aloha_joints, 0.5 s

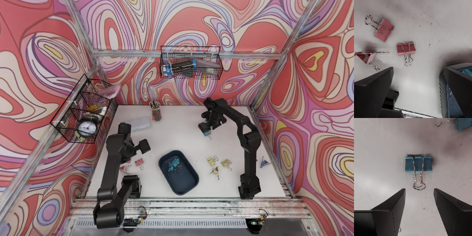R joints 23 120 103 -73 1 -5, 371 -152 80, 0 -1 -100, 46 -89 1, 39. L joints 5 50 52 -79 7 -22, 146 296 145, 23 -10 -97, 41 -89 19, 70. Camera -206 81 883, 64 0 -76, 1 -100 1
[0.084, 0.873, 0.906, -1.382, 0.116, -0.376, 0.82, 0.396, 2.095, 1.792, -1.274, 0.011, -0.086, 0.45]

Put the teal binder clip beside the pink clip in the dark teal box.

[0.084, 0.873, 0.906, -1.382, 0.116, -0.376, 0.81, 0.394, 2.099, 1.671, -1.140, 0.009, -0.096, 0.43]
